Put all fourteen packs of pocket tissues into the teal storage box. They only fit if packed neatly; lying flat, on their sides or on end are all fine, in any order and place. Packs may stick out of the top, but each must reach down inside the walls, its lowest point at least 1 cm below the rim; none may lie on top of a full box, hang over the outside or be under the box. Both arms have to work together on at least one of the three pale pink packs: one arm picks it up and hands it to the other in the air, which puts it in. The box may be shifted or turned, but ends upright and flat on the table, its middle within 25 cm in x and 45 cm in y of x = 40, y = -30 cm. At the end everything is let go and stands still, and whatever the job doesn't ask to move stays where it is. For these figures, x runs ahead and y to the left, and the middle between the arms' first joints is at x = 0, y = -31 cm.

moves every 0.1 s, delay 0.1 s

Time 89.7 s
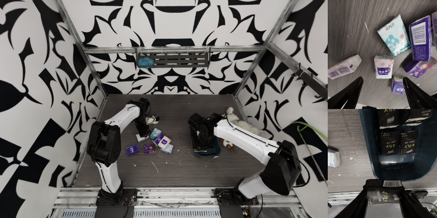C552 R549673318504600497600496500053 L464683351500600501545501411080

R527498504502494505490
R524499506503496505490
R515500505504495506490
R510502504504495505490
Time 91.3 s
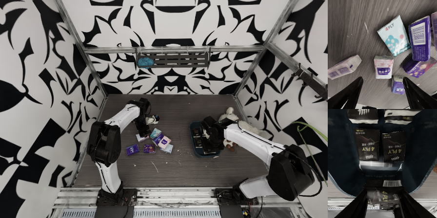C552 R564683319503600496600497509053 L465683351500600501545501411080

R495491503503501504490
R495491503503501504490
R495491503503501504490
R496492503502501504504
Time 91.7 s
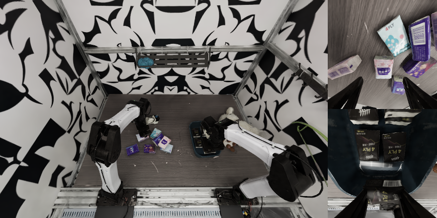C552 R564683319502600498600498509053 L465683351500600501545501411080

R496495502501501503500
R497497502500500502490
R497498502
R498499501
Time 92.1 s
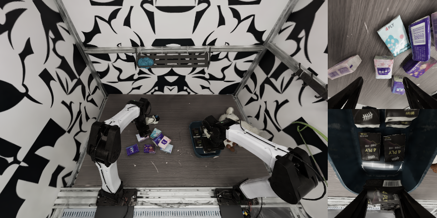C552 R564681320500600499600500509053 L465683351500600501545501411080

R500500500500500500504
hold
R500501500500500500490
R500511501 L502515500499498500500
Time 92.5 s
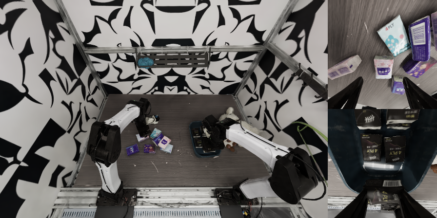C552 R563681320500600499600501509053 L465683351500600501545501411080

R499521502 L504530500499497501500
R499520501500501499504 L504528501500497501500
R500527501 L504531505
R499531502499501499490 L503529509503497500500
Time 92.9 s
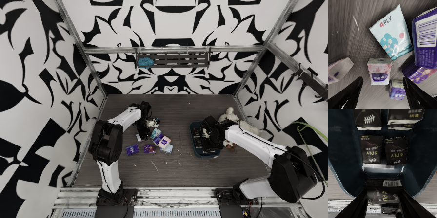C552 R563684321499600500600501509053 L465690349499600497546498411080

R499535501 L501528510504498499500
R499535500 L501528509503498500500
R499530501500501499504 L501518509503499499491
R499526501 L502509510504499499491
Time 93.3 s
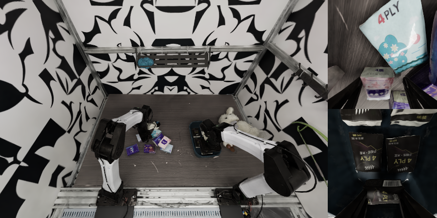C552 R563692321499600499600501508053 L465698349499600497547498412079

R500522500500501500490 L501504509503499499484
R500519498 L501503507503499500489
R501515497499501499504 L500503505502499500465
R501512497 L500503505502499500471
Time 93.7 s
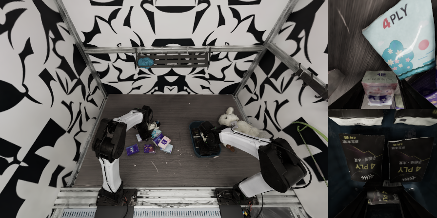C552 R562697322499600501600501508053 L466699350499600499547499412062

R502510496498501498490 L500503503501499500484
R502509495 L499502503501499500490
R502508494498500499504 L499502502500499500490
R502508494 L499502502500500500490
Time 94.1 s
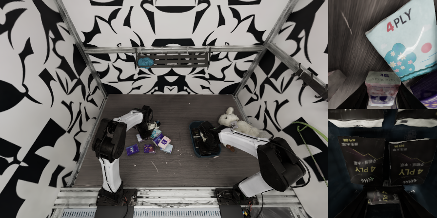C552 R562698322499600501600501508053 L466699351500600500548500412044

R502507495498500499514
R502505495498500499513
R502504495498500499509
R503503496
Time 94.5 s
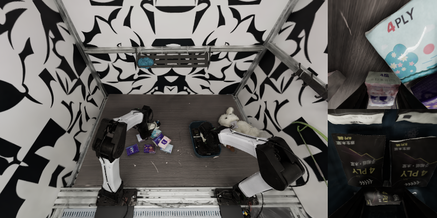C552 R562699322498600501600502508065 L466699351500600500548500412044

R503503496
R502503496
R502503496 L500487501
R502503496 L500474501
R502488496 L501460500498498496490
R502474496 L501450498495495492490
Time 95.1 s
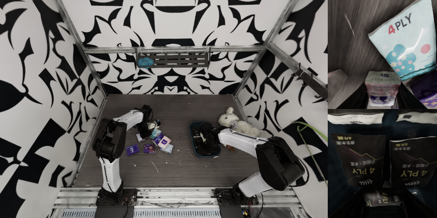C552 R562699322498600501600502508065 L466697351500600500548500412044

R502460496498500501500 L501451495492493487490
R500446501501500504500 L499456491490491485490
R498447503502500505500 L500464487490492485490
R498452500501500512500 L504465485488491483490
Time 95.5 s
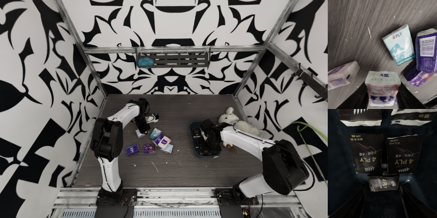C552 R562690321498600499600502507065 L466687354510599496553491416044

R497457497499500518500 L509463486487490480490
R491458499499499524500 L514461489486488477490
R482456504500497528500 L517464488484487476490
R472459507502496530500 L522468485482487476490
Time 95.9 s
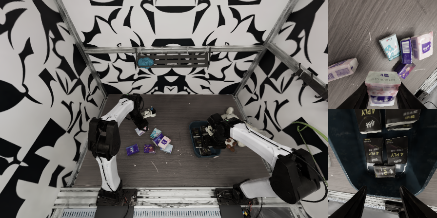C552 R563680322483599498599517502065 L467678354528595490558475422044

R468461508502496531500 L525469484481487475490
R465463509502497531500 L528469485482487475490
R463462513503497532500 L529468487483486474490
R461464515504498532520 L531469489483486474490
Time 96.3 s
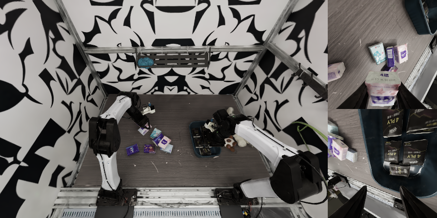C552 R556673323458591496591542501065 L473672352549585482558452435043

R460467517504498533520 L532468491483486474490
R460469519504498533510 L532470493483486474490
R460469520504499533500 L532470494483485474490
R461470520504500534500 L532471493483485473490
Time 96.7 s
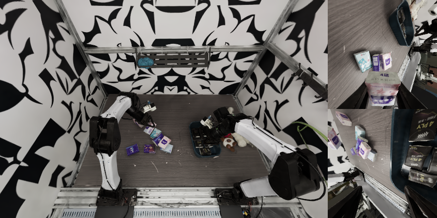C552 R546667326435576495576565500084 L481667351569569479553432450043

R461470519504500534500 L532473493483485473490
R461470518503500534500 L533471496485486473490
R461469519504500534500 L533466499488485473490
R461467519504500534500 L535461499490486472490
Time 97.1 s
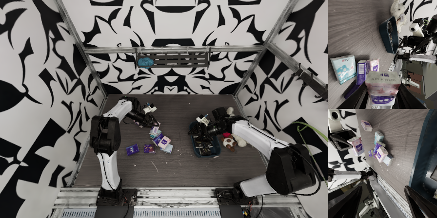C552 R537664331417555497555583497084 L488667350585549480543414472043

R461466518505499534500 L535457499491486472490
R470467516506498526500 L526459502496490478490
R474466515508498524500 L523460505497492479490
R477464515509498523500 L520462508498493480490
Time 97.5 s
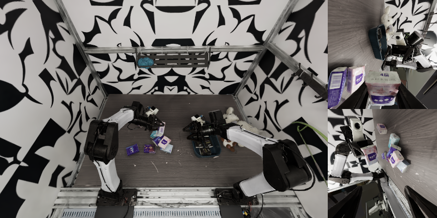C552 R528662335406533499533594492084 L496663348595530488529405489043

R477468511508498522500 L519466503498494481490
R481470509508497518500 L517464504501496484490
R484469508509498516500 L515461505503497485490
R487468507510498514500 L514460503505498486490
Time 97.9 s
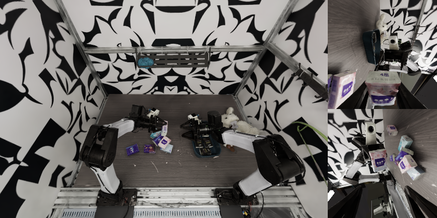C552 R523661337402519500519598491084 L500664348598519494519402500043

R488472505509498513500 L512461501505498487490
R488475504509498512500 L512463499505499488490
R489477503509498512500 L511469499504498489490
R490477502509498511500 L511475499503497490490
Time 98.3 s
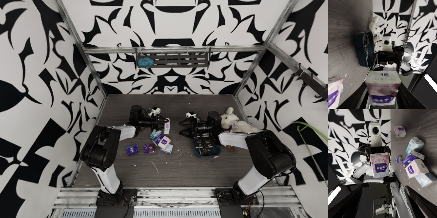C552 R519657340400508501508599492084 L504658349600508498508400503043

R493478500509498509500 L507482499503497493490
R495479499509499507500 L504483500504498495490
R497481498509499505500 L502484500505498497490
R497485499508499504500 L502488500505499498490
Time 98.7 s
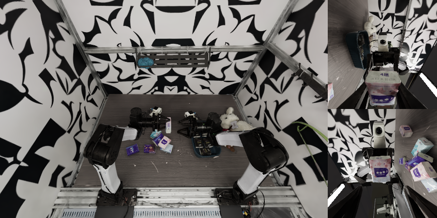C552 R517655340400502500502600493084 L506655349600502499503400505043

R498487499507499503500 L502490500505499498490
R498489499507499503500 L502490500505499498490
R498490499506499502500 L502491500504499499490
R498492500505499502500 L501494499
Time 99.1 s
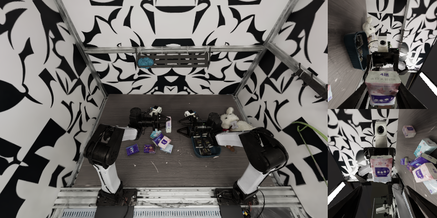C552 R517653340400500500500600496084 L506654349600501499501400503043

R499495500 L500495499
R499496501 L500495499
R500498501 L500495499
L500496499
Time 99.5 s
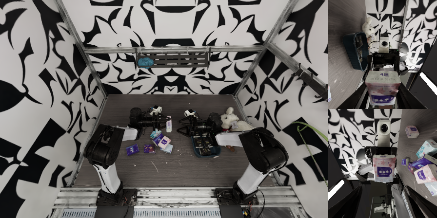C552 R517652340400499499499600499084 L506654349600501500501400502043

hold
hold
hold
hold
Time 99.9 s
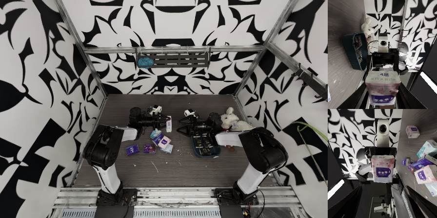C552 R517652340400499499499600500084 L506652349600501500501400501043

hold
hold
hold
R487500501
R475501502499500499500
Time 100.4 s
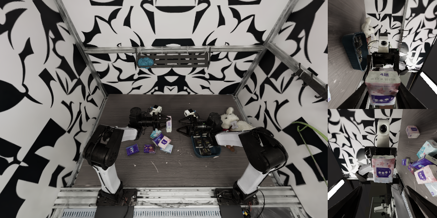C552 R517652340400499499499600500084 L506653349600501500501400501043

R467501501
R468503502498502499500
R476504505498504499500
R481504507499505499500
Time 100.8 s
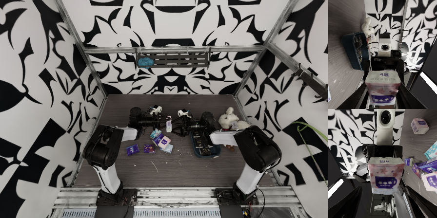C552 R507651339400499494499600500084 L506653349600501500501400501043

R489503507499505499496
R494502506499504499500
R498502505500504499500
R499502505500503499500
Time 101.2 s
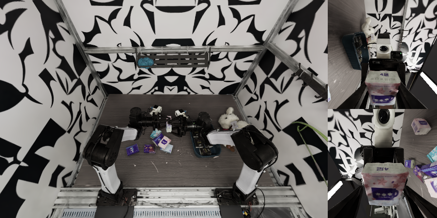C552 R503652339400499496499600499081 L506653349600501500501400501043

R499502504
R499502503
R499501503501502500486
R499501502501501500486
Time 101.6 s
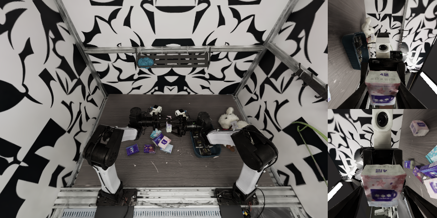C552 R503652340400500498500600498078 L506653349600501500501400501043

R500501501500501500492
R500500500
hold
hold
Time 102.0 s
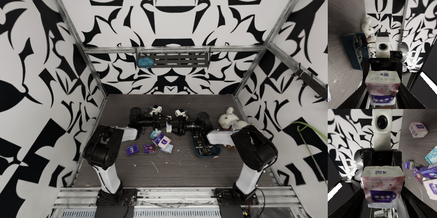C552 R503652341400500499500600499067 L506653349600501500501400501043

R500500499500499500467
R500500499500500500467
R500500499500500500482
R500501499500500500491
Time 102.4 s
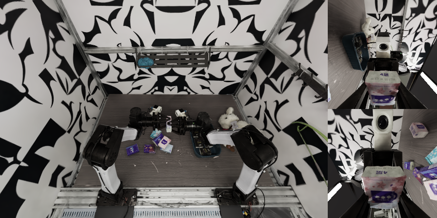C552 R503652341400500499500600499043 L506653349600501500501400501043

R500501499500500500491
R500501499500500500491
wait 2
L500500500500500500528
L500500500500500500529
L500500500500500500520
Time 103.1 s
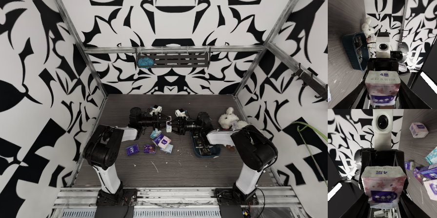C552 R503652340400500499500600499043 L506653349600501500501400501060

hold
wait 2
R512501500500500499490 L489500500
R522501500500500498490 L479500500
R532504498501499490490 L468503497502503503500
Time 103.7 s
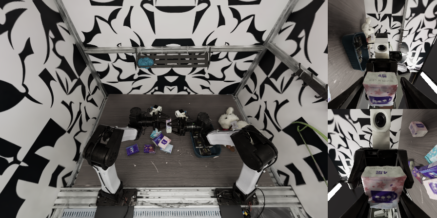C552 R503653340400500499501600498043 L506653349600501500501400501070

R540503497501499482490 L460506493505505507500
R543506494501498476490 L461509490509509512510
R529506490500496481490 L475508486506509510510
R529511487498495479490 L476518480505513514506
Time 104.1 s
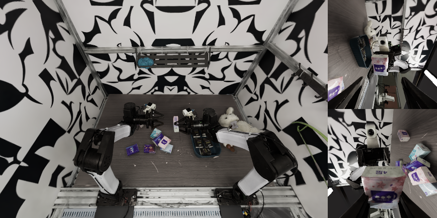C552 R514654342401515503515599501043 L497651351600506500506400492077

R534517485496495476490 L470524472505515518500
R541515486497496473490 L464525467507518522500
R545511485499497472490 L457526462509520526500
R546512481498497471490 L452525455511523529500
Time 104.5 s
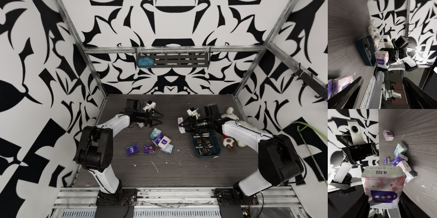C552 R523658342407538501538593501043 L495653353599515496514402484080

R547512479498497470490 L449522450513526532500
R548510480498497470490 L447519445513529533500
R548508481498497470490 L448518443513530532500
R548507483499497471490 L450518444511530530500
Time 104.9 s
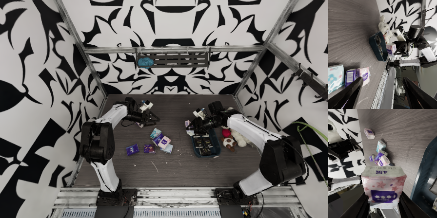C552 R536663340422563500563578502044 L487657350592538493533412466080

R548506484499498471490 L456519450507527527500
R548506485499498471490 L463518458505522524500
R548505486499499471490 L466514466505519523500
R548505487500499471490 L466510470506517522500
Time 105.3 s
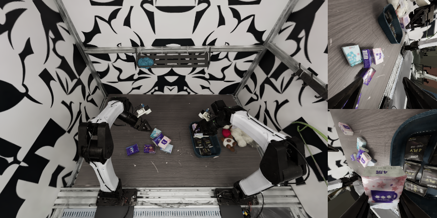C552 R548668337444583498582556504044 L475663341574564480545430445080

R547508488500500471490 L466511472505515522500
R547509489500500470490 L467514472505514521500
R543514490500501470490 L468517472505514521500
R540519489500501470490 L469518474506515521500
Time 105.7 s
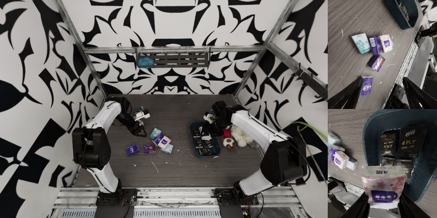C552 R560673336469595499595531506044 L467665336556581481550449430080

R532523489499501472490 L470519478507515521500
R523524491500501474490 L471521479507515521500
R515515496500502483490 L473524480508515521500
R511508497499503489490 L475525482508515521500
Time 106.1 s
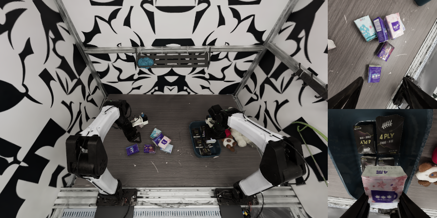C552 R567679334493600500599507509044 L460669333539591485550466420080

R509502497499504494490 L481518486505511515500
R506499495498504497490 L484518490504510514500
R505499494498504498490 L486519491504509513500
R504499493497503499490 L488520488503509513500
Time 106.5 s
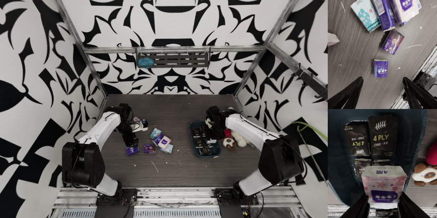C552 R569681335501600502600499509044 L455674330520598493544485411080

R504499493497503499490 L491515489501507510500
R503499493497502499490 L492512491501506509500
R502499495 L493513491500505508500
R501499497 L494514489499505508500
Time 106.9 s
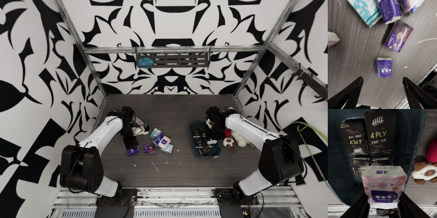C552 R570681334502600500600498507044 L453678330511599498539494408080

L495514489499505508500
L495514489499505508500
L495512489499505508500
L494509489497503506500
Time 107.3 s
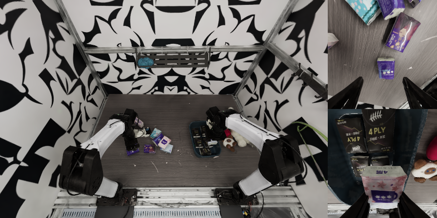C552 R570681333502600498600498506044 L453681330503600503535502406080

L494506490496502504500
L494506489495501503500
L495506487494501502500
L496506486494501502500
